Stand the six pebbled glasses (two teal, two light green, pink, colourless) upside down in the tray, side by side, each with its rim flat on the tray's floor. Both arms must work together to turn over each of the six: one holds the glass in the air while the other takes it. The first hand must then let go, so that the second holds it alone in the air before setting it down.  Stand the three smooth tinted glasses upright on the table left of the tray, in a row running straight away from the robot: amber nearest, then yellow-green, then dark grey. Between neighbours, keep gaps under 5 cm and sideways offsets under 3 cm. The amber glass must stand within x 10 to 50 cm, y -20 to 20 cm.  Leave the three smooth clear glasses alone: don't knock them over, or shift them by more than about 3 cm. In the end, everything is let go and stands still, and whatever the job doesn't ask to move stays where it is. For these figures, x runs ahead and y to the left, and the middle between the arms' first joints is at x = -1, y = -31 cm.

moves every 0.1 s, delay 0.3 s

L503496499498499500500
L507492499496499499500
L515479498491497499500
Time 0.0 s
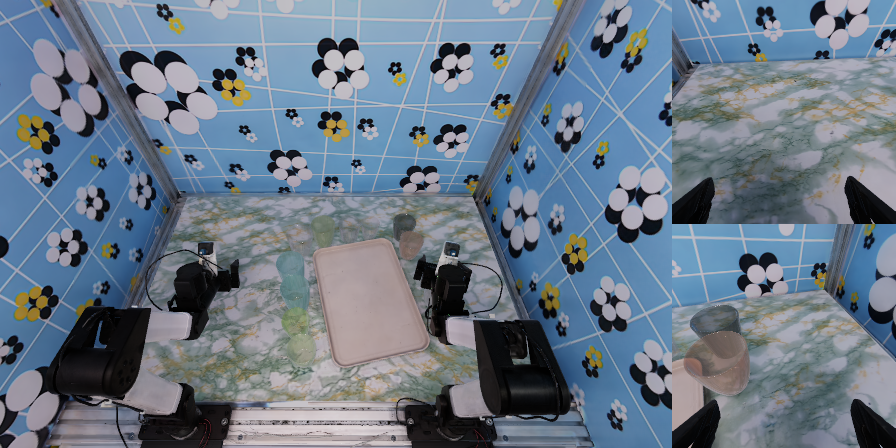C550 R576692375523534591597500475091 L416697378500539592600503498092

L521464500489496498500
L528453499484493497500
L529458493477490497500
L529477485471489498500
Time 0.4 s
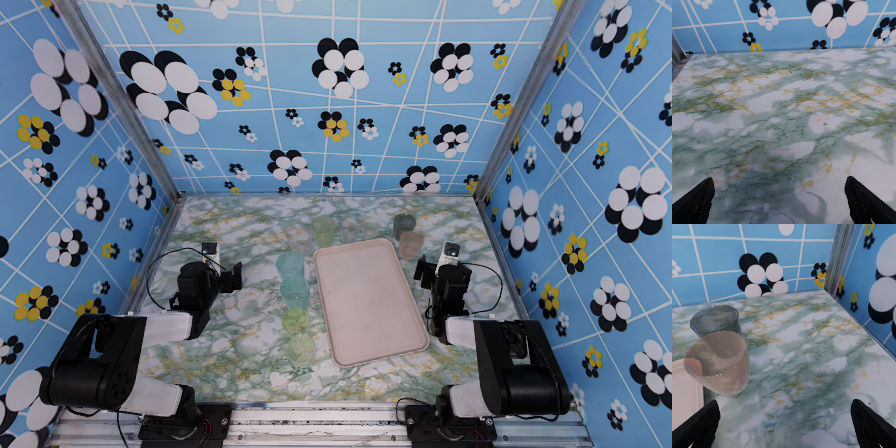C550 R576692375523534591597500475091 L420695377501544590600502498092

L526492479469488499500
L516506477472489501500
L518515478473489502500
L523514480475489502500
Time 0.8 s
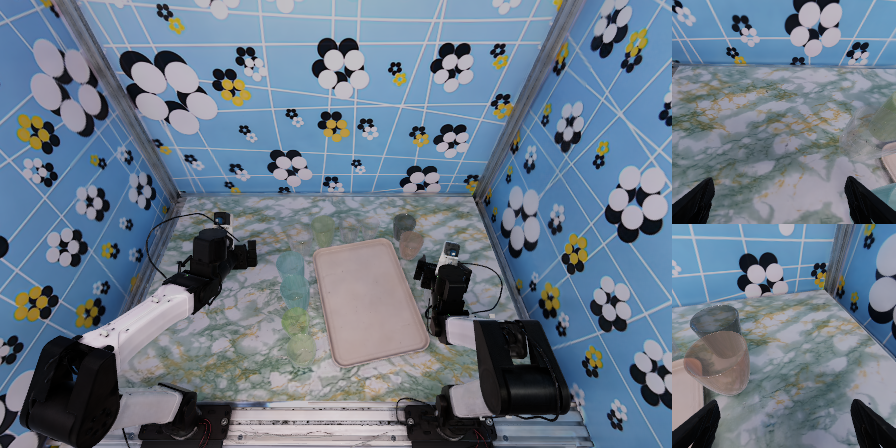C550 R576692375523534591597500475091 L434676380502554584600497500092

L525508484478490501500
L529504485480490500500
L527503484480490501500
L525504485481490501500
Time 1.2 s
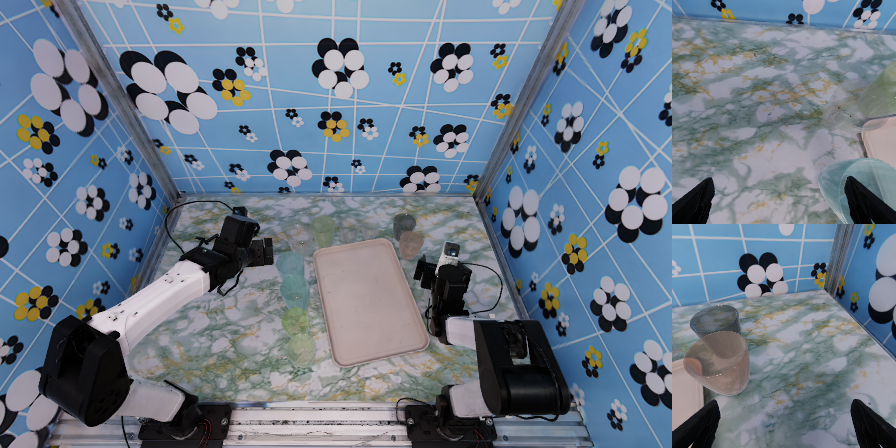C550 R576692375523534591597500475091 L445678376499573568600496506092

L514504485485492502500
L509504485487493503500
L508503486488494503500
L511501490489495502500
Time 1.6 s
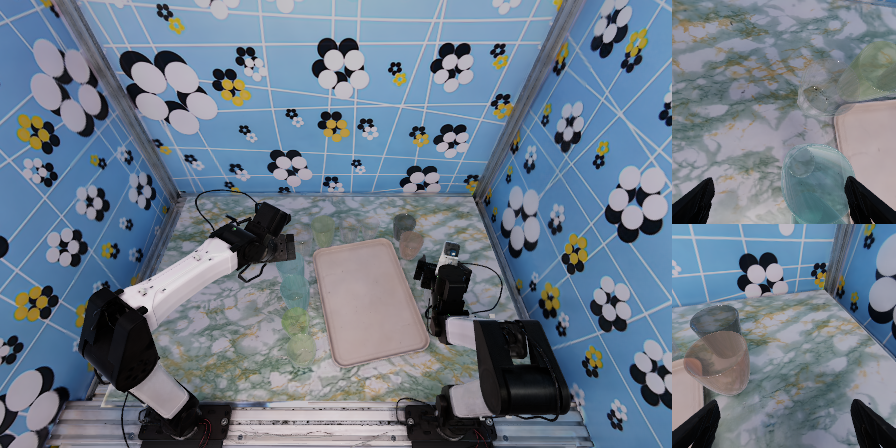C550 R576692375523534591597500475091 L458678375497583555599495512092

L511502489490496501500
L508502488490496501500
L505501489491497502500
L505501491492497502500
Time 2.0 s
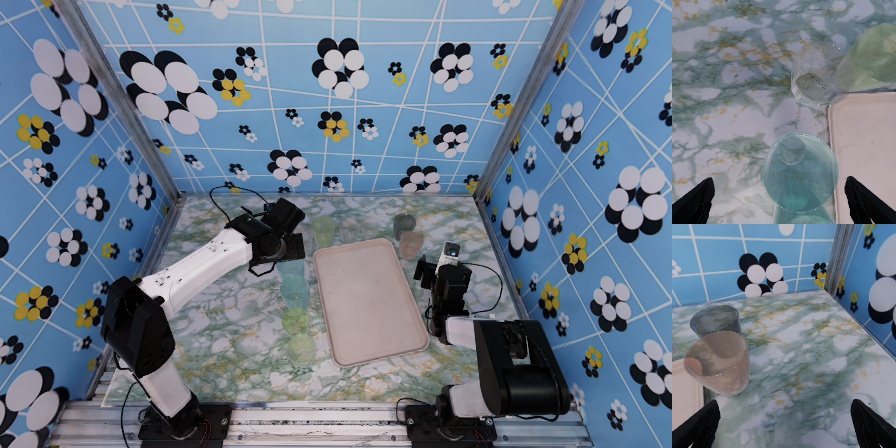C550 R576692375523534591597500475091 L463679373495588548599497517092

L504501491492498502500
L505502490492498502500
L504501491493498501500
L501501491494499502500
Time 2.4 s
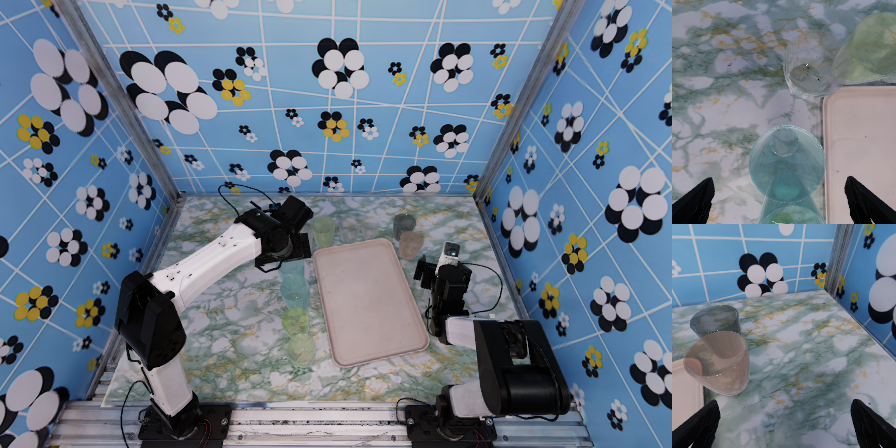C550 R576692375523534591597500475091 L466679372494590543598497519092

L499501492495499502500
L497500493496499502500
L498500494496500502500
L498500494497500502500
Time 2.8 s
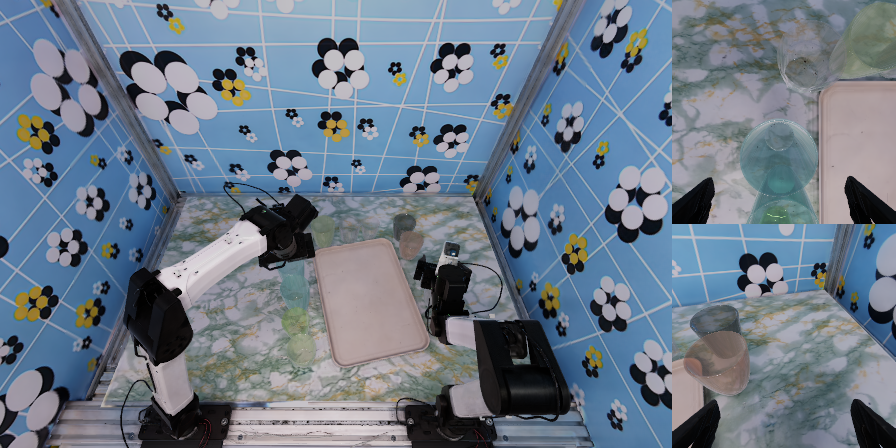C550 R576692375523534591597500475091 L468679372494592540598498520092

L498500495497500502500
L498500495497500502500
L498500497
L498501498
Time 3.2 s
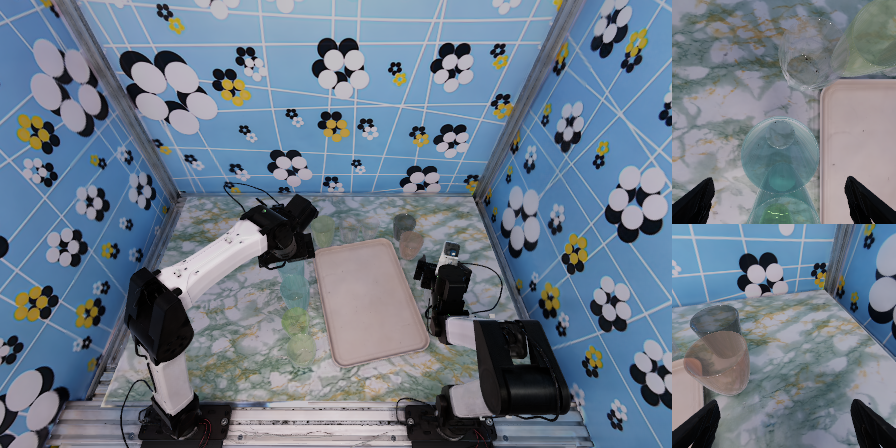C550 R576692375523534591597500475091 L468679371494592538598498521092

L499501498
hold
hold
hold
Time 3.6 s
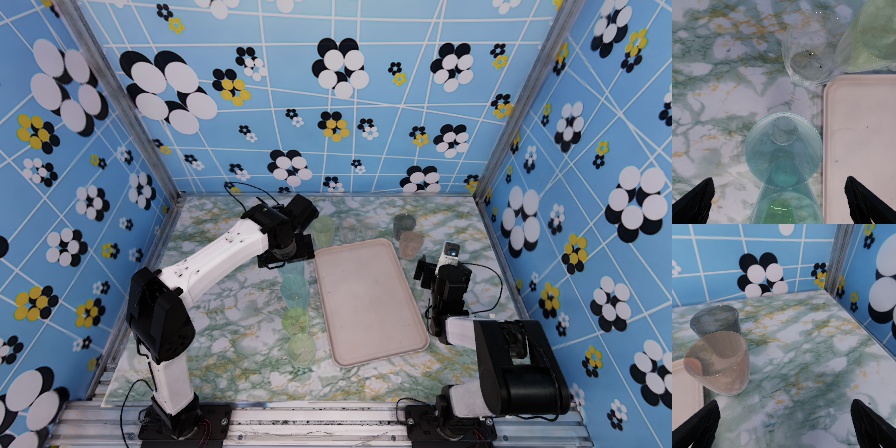C550 R576692375523534591597500475091 L468679370492593536598500521092

hold
R500495500 L501504501
R499489500 L501508502
R495480499499498503500 L501517504
R491469499500497507500 L502526506
R483467499500494513500 L500535508
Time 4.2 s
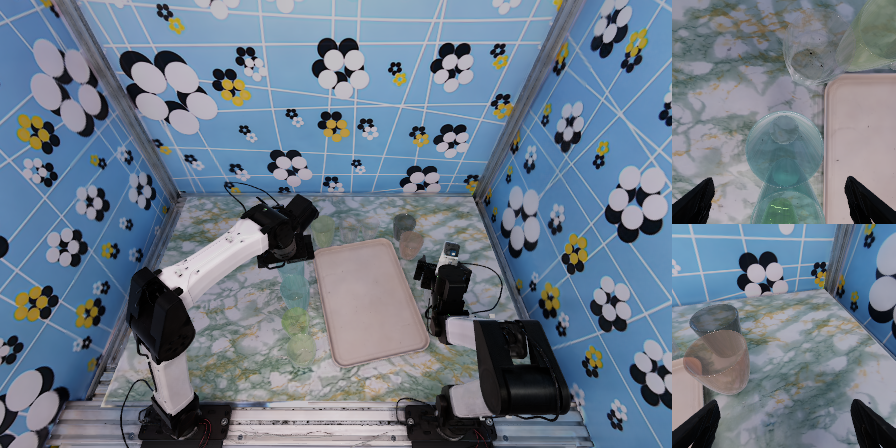C550 R576693375523535591597500475091 L468679370492593536598500521092

R476474497498492518500 L500538511
R468487493494489522500 L500535513
R464492492492488525500 L499531515
R460491491492487527500 L498523514
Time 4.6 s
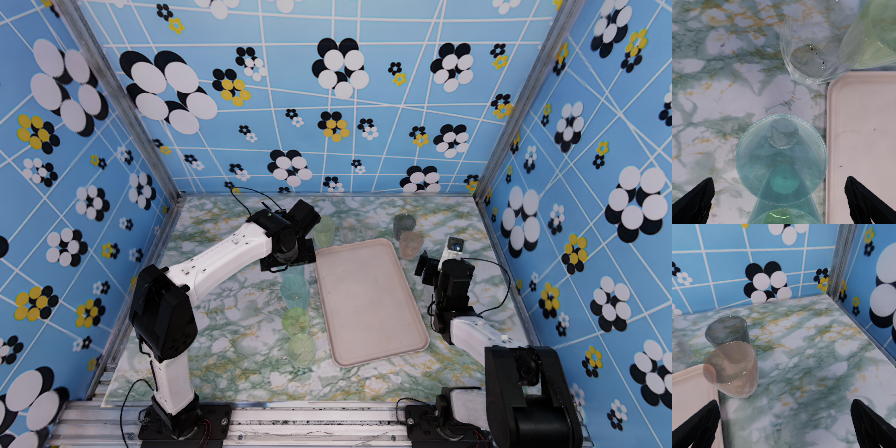C550 R574685374519535592597505478091 L468686371492593535598501521092

R460488492493486528500 L497517511
R459486491493486528500 L497511507
R458485491494486528500 L497507504
R458483490494486528500 L496507503
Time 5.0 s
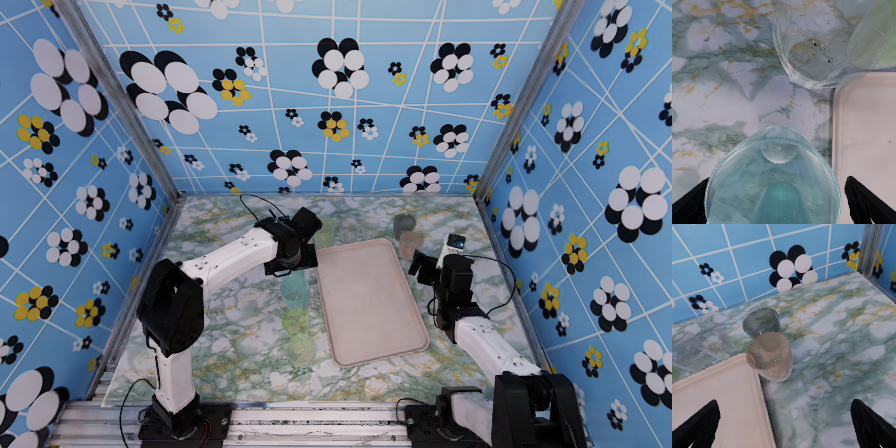C550 R565683372502544590596525486091 L469694374492593535598501521092

R458481490495486528500 L495507502
R458479490496486528500 L495507501
R458476491496486528500 L495507501
R457475490496486528500 L496505501500501501460
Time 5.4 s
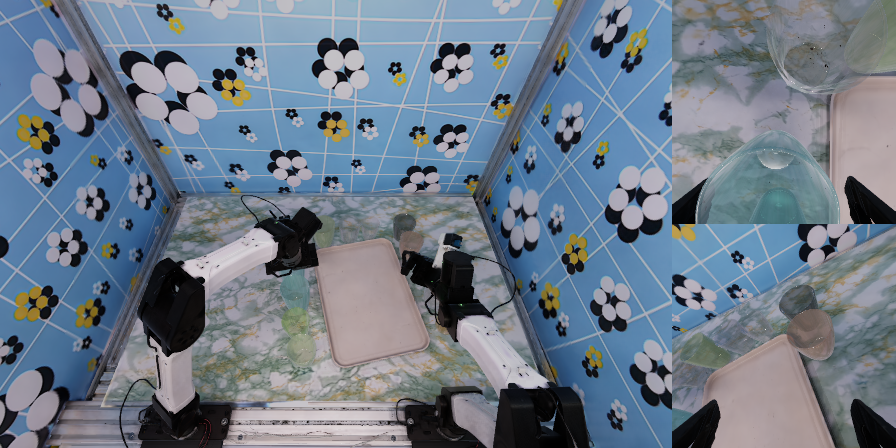C550 R555681369480548585587548493091 L469695375493593537598499521092

R458473491497486529500 L498503501500501500460
R458473490497486529500 L499500501500501500460
R459472491498486529500 L498499501500501500460
R459472491498485528500 L496493505500500500460
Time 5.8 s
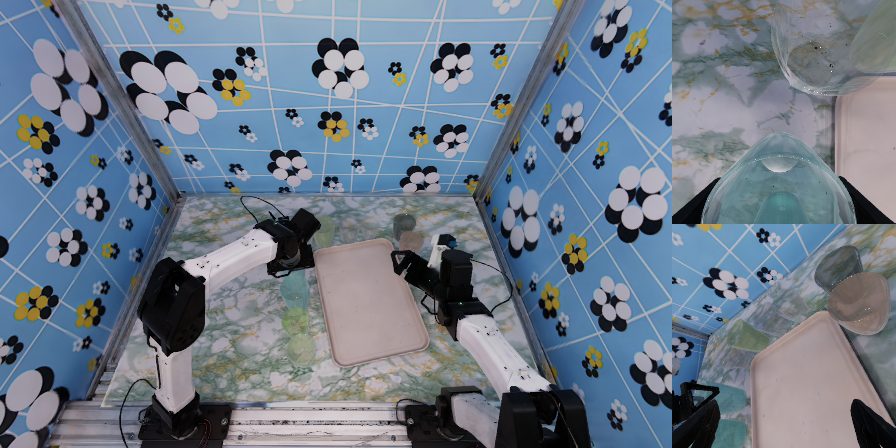C550 R545679366459546579573569497091 L468696375493593536598500520079

R459475491498485528500 L495487508
R460477489497485528500 L494478512500500497490
R460478488497485528500 L494470515501501494490
R461476488497486528500 L499465511502502487490
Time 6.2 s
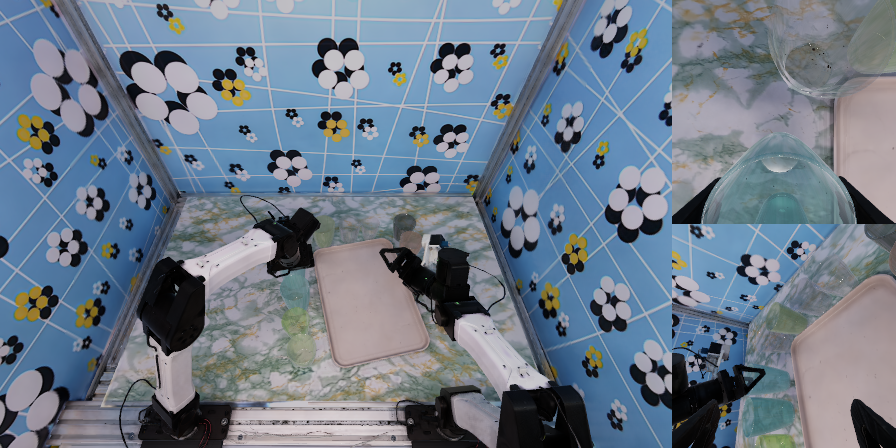C550 R534675364440536572552585500091 L468696376493593536598500519079

R462474488498486528500 L503463505503503482490
R466473489499487527500 L508460499504504477490
R469473489500488525500 L511454497507504472490
R476474491502490520500 L513453496508504470490
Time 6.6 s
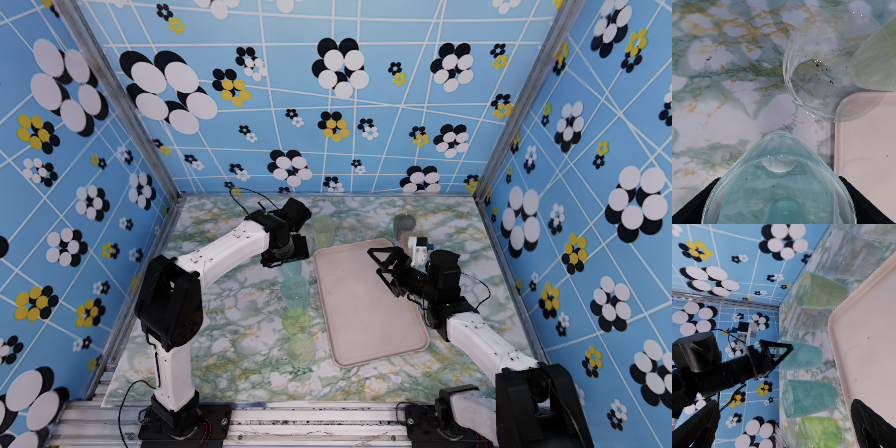C550 R523672362425524562528596498091 L465693379498594534598495520079

R482475492503492516500 L515455497508504469490
R490478494504495511500 L517457498508505469490
R494483495504497507500 L519457497509505468490
R495488495504497504500 L521458495509505467490
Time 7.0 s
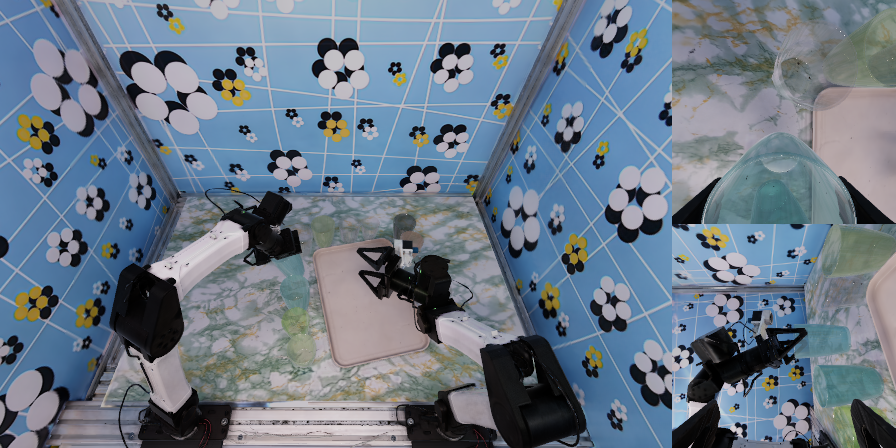C550 R515669360416509554508600494091 L465686378519592535594474519079

R496492495503497502500 L523457493509505466490
R496494495503498501500 L525457492510505466490
R497495496503498501500 L527457491511504465490
R497496497502498501500 L527456490511504465460
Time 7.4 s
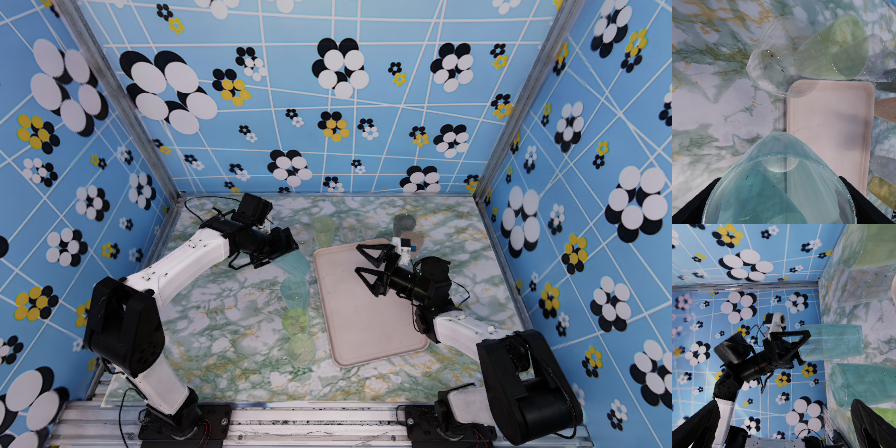C550 R513666359415503553501600496091 L466682375541584536585451517079

R499496498 L527455490511505465460
R499498499 L527453491512505464460
L526452490512505464490
L525451489512505464490
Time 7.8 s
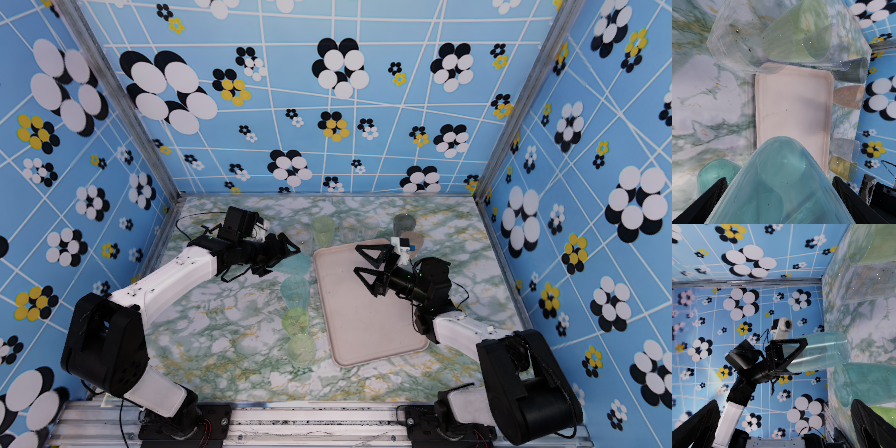C550 R513665359414501551500600498091 L470680370562569537569430516073

L524447489513505464490
L522445490514505465490
L521445491515505468490
L519445492515505471490
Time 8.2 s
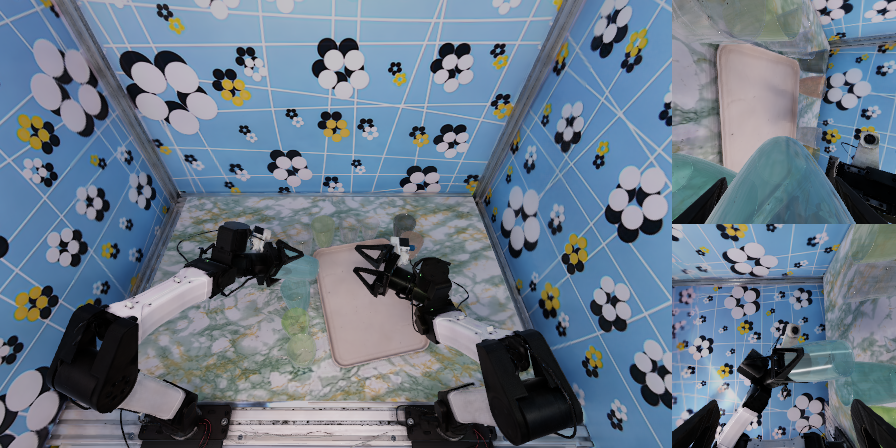C550 R512665358414501551500600498091 L475679365578550537548413516073

L515448494515505478490
L514452493514505481490
L513458492512505482490
L513464490511505483490
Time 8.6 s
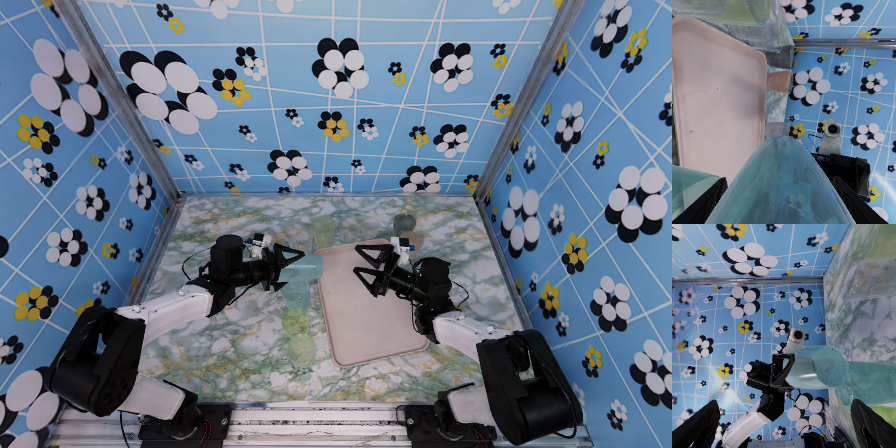C550 R512665358414501551500600498091 L478675363587529540525404513073

L512468490509505484490
L511469491509505486490
L509468492510504486490
L508470493510504489490
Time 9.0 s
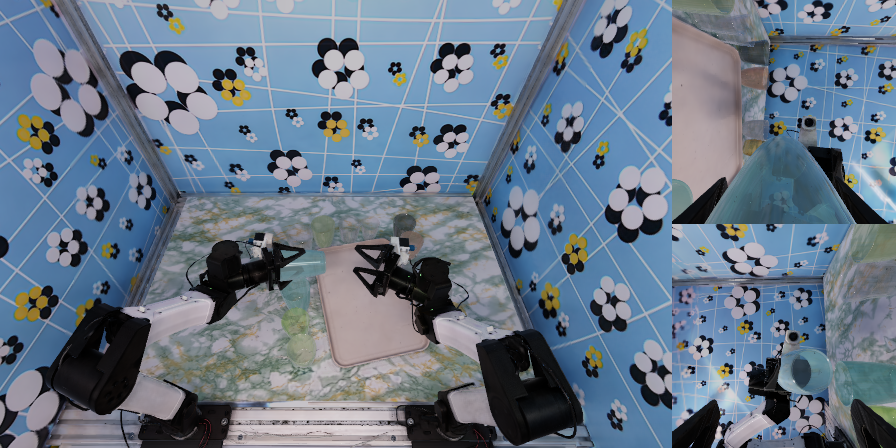C550 R512665358414501551500600498091 L480671362590516540513401509073

L507473494509504491490
L506474495509504493490
L505476495508503494490
L505478495508503495490
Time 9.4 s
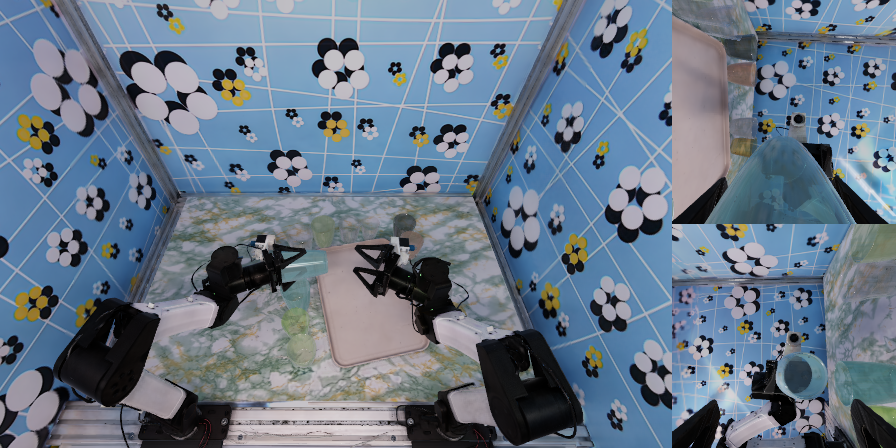C550 R512665358414501551500600498091 L481669361591508540506400508073

L504481495507503496490
L503485497505502497490
L501489498504501498490
L500492500
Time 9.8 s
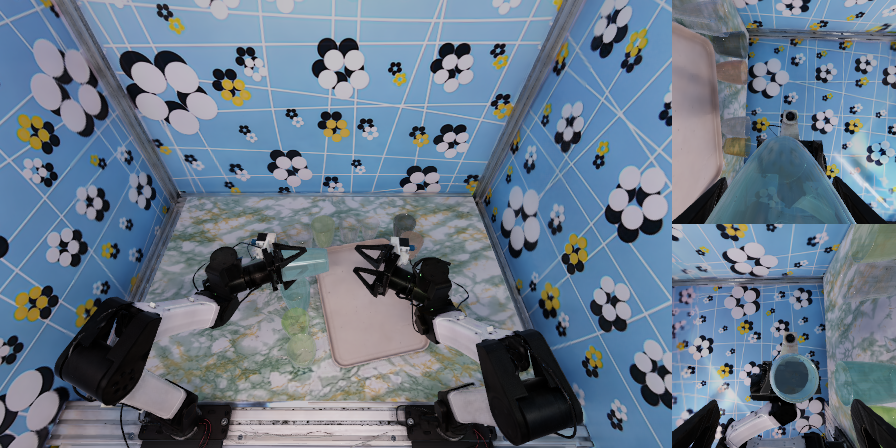C550 R512665358414501551500600498091 L482666360592504538502400504073

L500494500
L500495501
L500496501
L500496501
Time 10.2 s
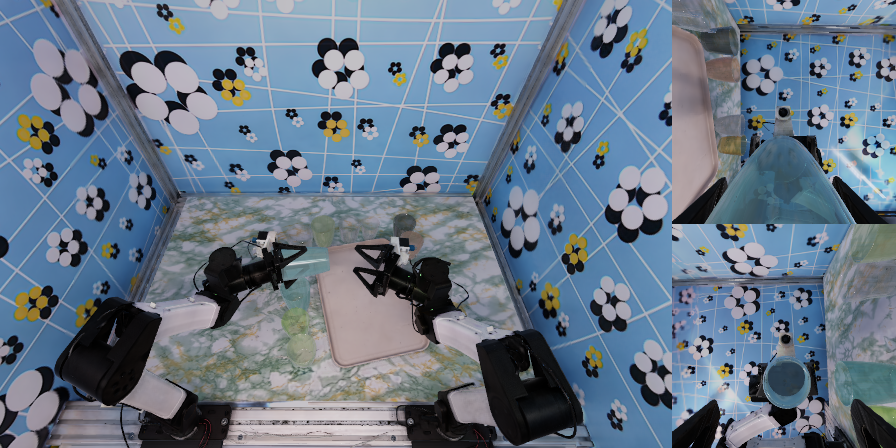C550 R512665358414501551500600498091 L482664360593501537500400501073

L500496501
L500497501
hold
hold
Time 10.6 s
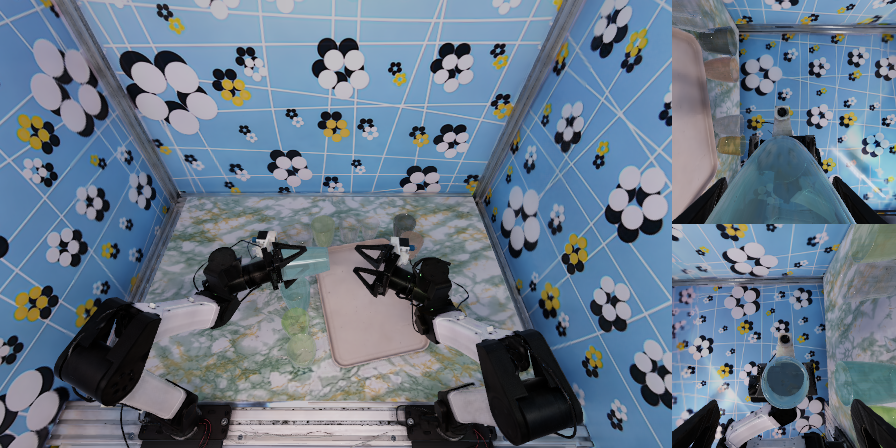C550 R512665358414501551500600498091 L482664359593500537500400501073

hold
hold
L500502501
L500502501
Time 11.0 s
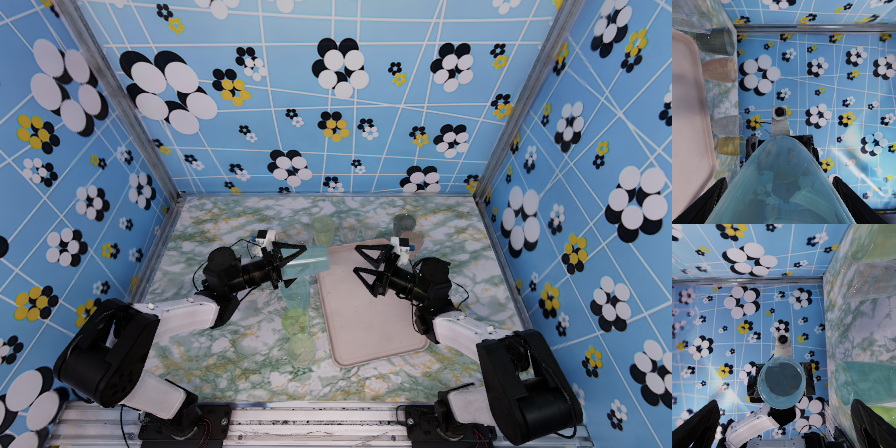C550 R512665358414501551500600498091 L482663359593500537500400500073

hold
hold
hold
R495499501501499500500
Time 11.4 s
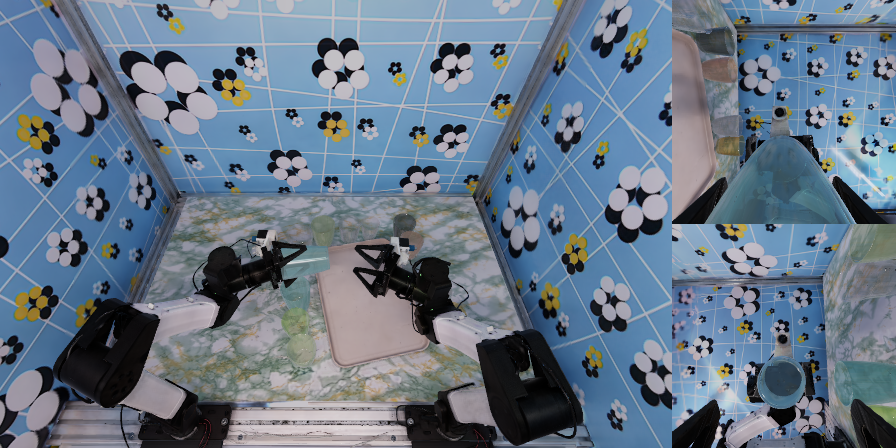C550 R512665358414501551500600498091 L482663360593500537500400500073

R490499501501497500500
R477498502501494499500
R468497504501492499500
R464496504501492499500
R468498503501493499500
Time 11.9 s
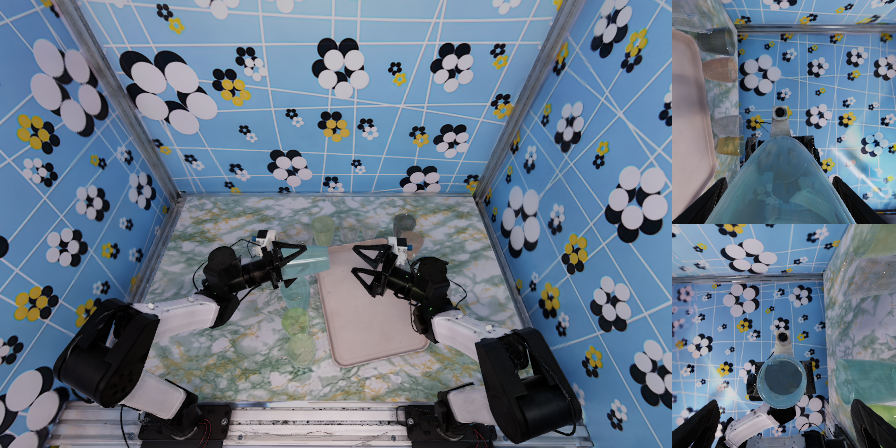C550 R510665358413501549500600497091 L483663360593500537500400500073

R476501503501496499500
R481502503
R484503502
R486502502
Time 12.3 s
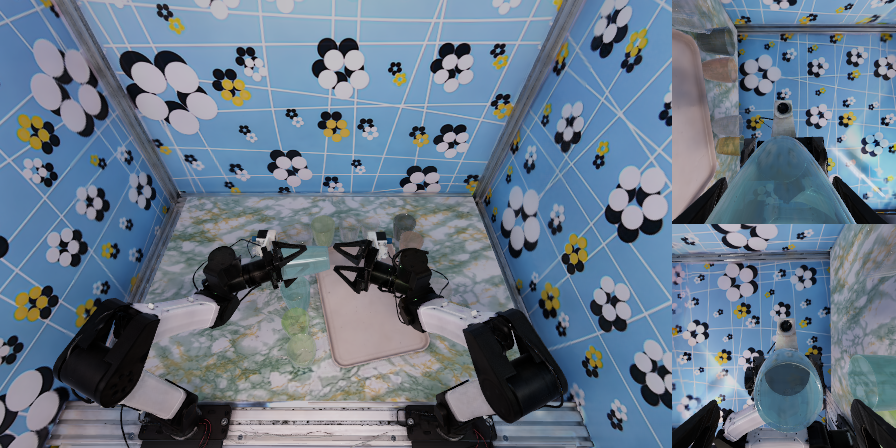C550 R499663358408501539500600498091 L483663360593500537500400500073

R489501503
R491501504501501499500
R494501505
R494502504
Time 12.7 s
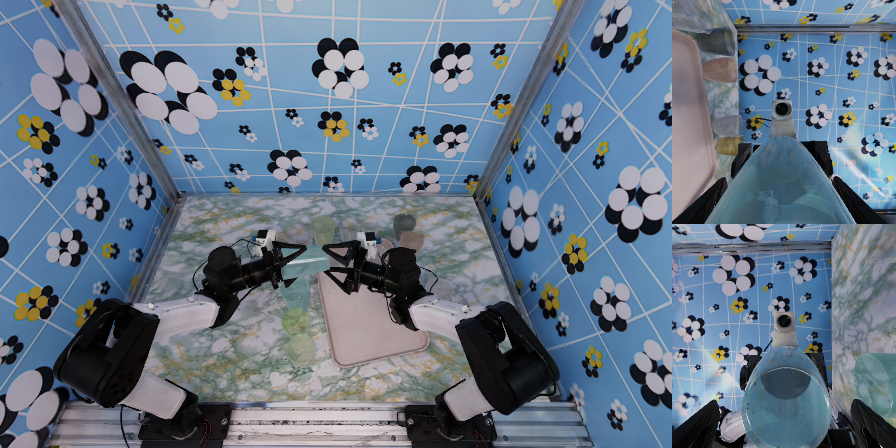C550 R493663357407501537500600497091 L483663360593500537500400500073

R493503503
R492502502
R494502502501502499484
R497501503502502499484
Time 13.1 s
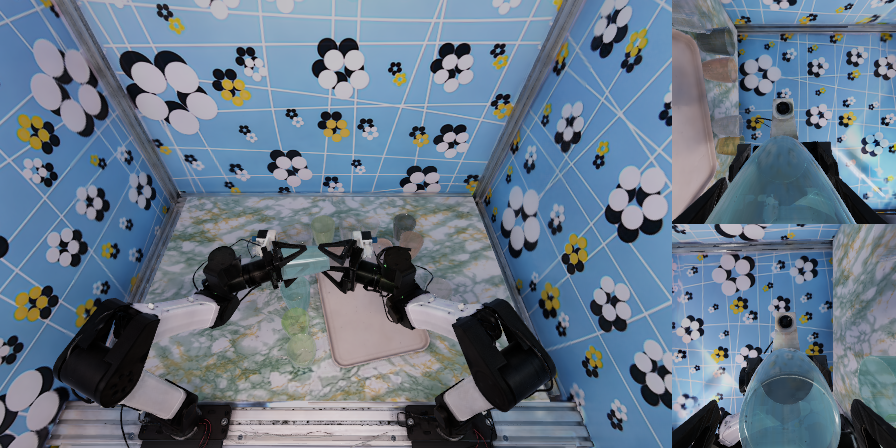C550 R491663358407501536500600497091 L483663360593500537500400500073

R500502504502502499491
R500502504
R500502503
R500502503
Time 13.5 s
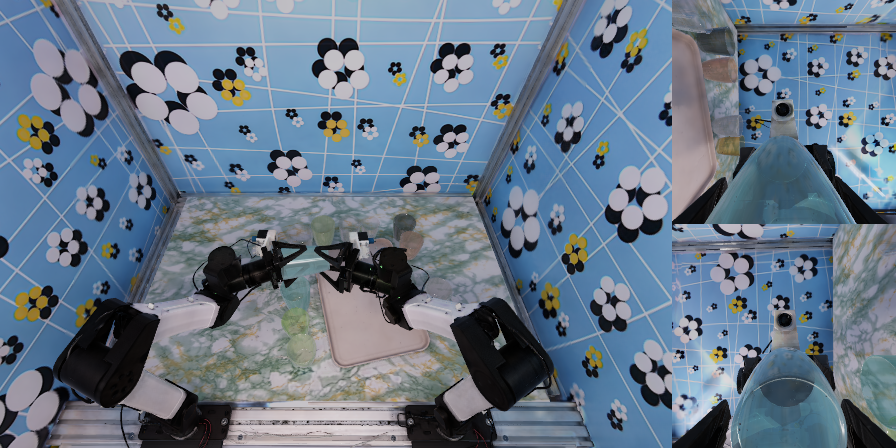C550 R489663357407502537501600497076 L483663360593500537500400500073

R500501502501501500460
R500500501501500500460
R500499501501500500460
R500499501501500500460
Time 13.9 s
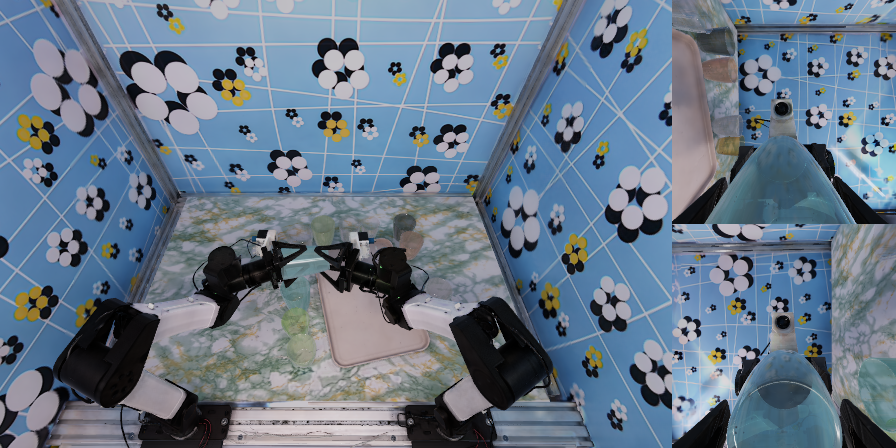C550 R489664358407502537501600498070 L483663360593500537500400500073

R500499501501500500460
hold
hold
hold
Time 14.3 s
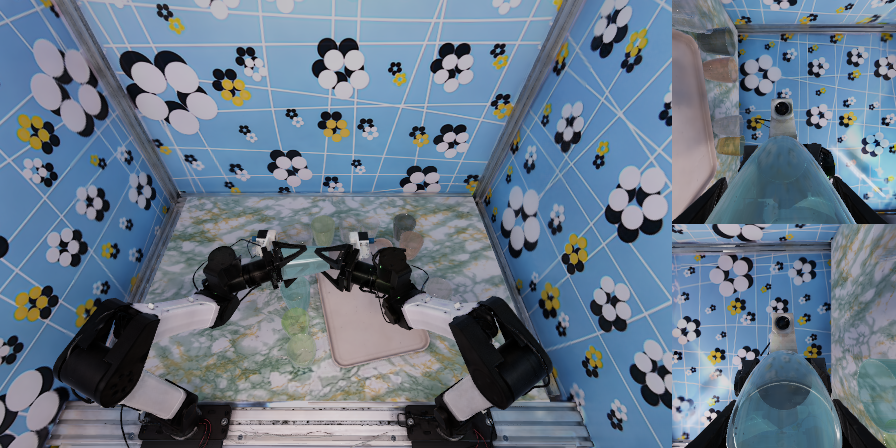C550 R489664358407502538501600498063 L482663360593500537500400500073

hold
L500500499500500500520
L500500500500500500520
L500500500500500500518
R501497499
R501496499
R501496499
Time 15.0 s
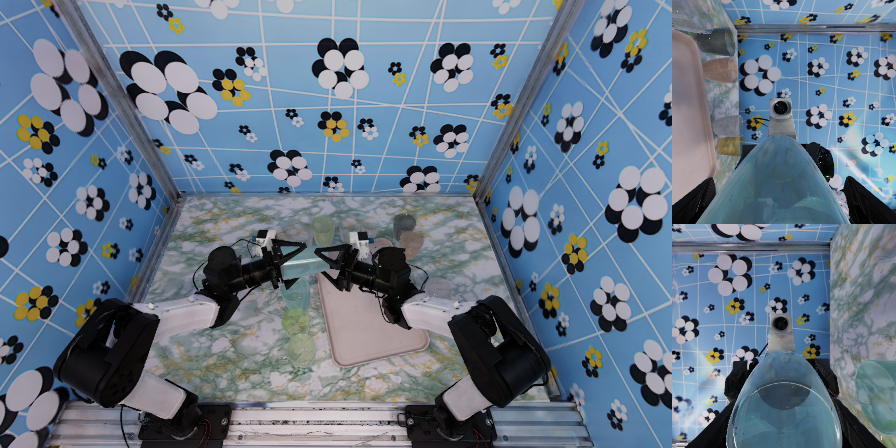C550 R489664358407503538502600499063 L483663360593500537500400500091

R503497499 L494502499
R505497500 L490502498
R510497503 L477502496
R514498505500500499490 L465503493
R518499513501499495490 L456504488500501502500
R518501518502498490490 L456504483500503503500
R512501512501497491490 L471504483500505503500
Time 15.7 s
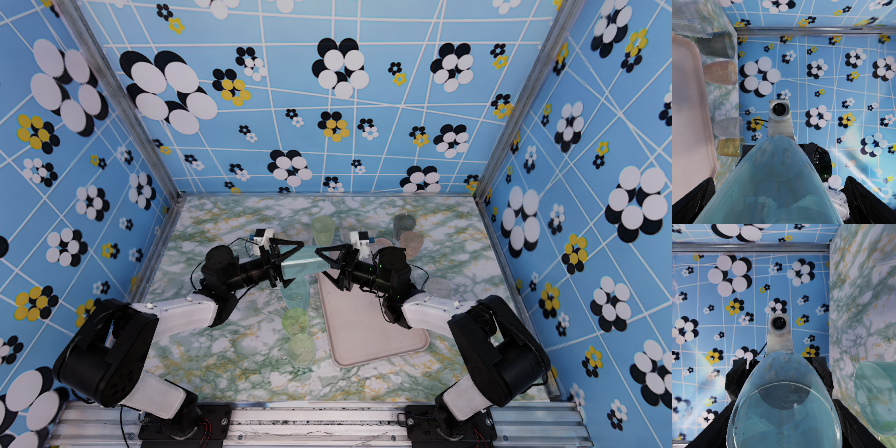C550 R490665359408503538502600499063 L479663361592500538500400500091

R510507512501496486490 L482508482499506508500
R508512512500495480490 L489515482498507512500
R508510514502495476490 L495517482498507518500
R509511514502496473490 L499515486500507522500
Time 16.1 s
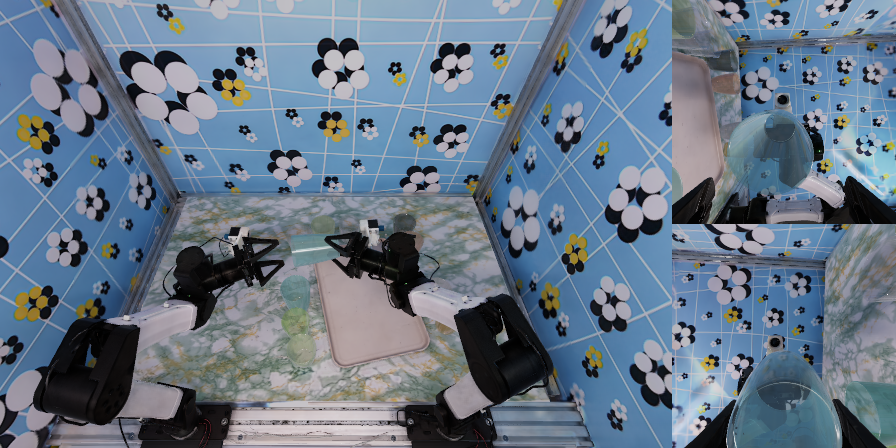C550 R495663367409507540509600502063 L466660360591499540501400496091

R508520509500496471490 L505516486501507525500
R509527507498496470490 L507522484500507527500
R510533507497497469490 L507528482498505528500
R511537505497498468490 L505529483498504529500
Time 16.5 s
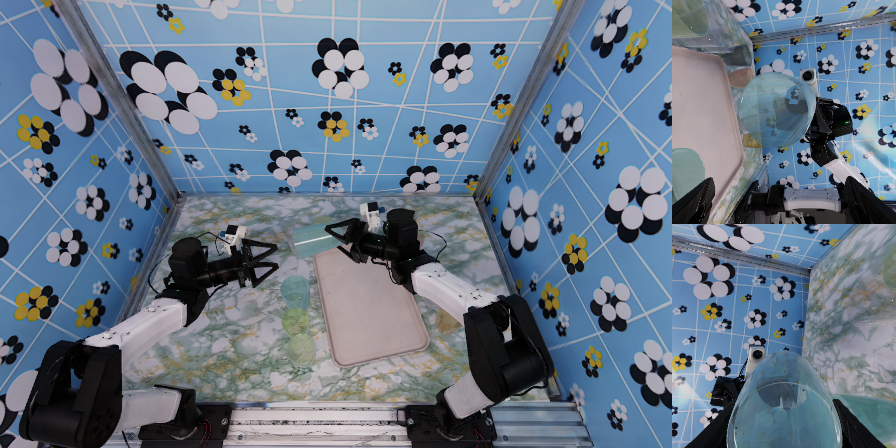C550 R497659373411521540528595511063 L465660358592512537516402491091

R511540502497498468490 L502526484499504530500
R511540500498498469490 L501523484500504530500
R509540497499498469490 L500523485501503530500
R507539496499497469490 L499526485500503530500
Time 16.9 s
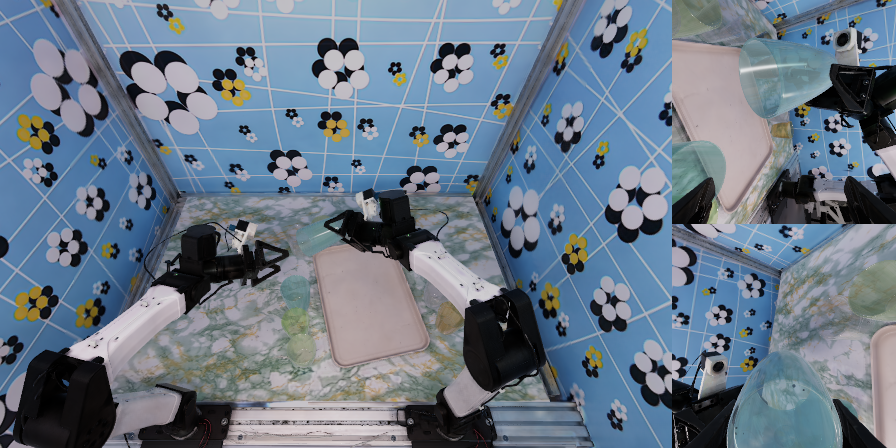C550 R499662379419543540552584516063 L469663355589533532539409485091

R507536497500497470490 L497528486499503530500
R508534499500498470490 L495527489499502531500
R509533499501498470490 L493527490500502531500
R509532498501498470490 L491527491501502531500
